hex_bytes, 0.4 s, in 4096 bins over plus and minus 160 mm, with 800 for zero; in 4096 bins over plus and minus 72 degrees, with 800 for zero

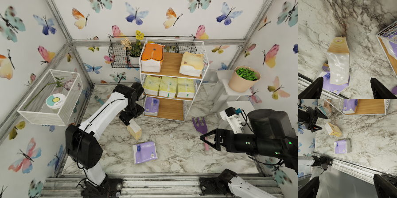R 234 464 177, -57 72 39, 81 57 13, 89. L -90 627 360, 3 100 6, 70 -6 71, 78. Camera 797, 0 78 63, 100 0 0

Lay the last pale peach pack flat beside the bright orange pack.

8008008008008008000007FC7FC8028038047FF1E6
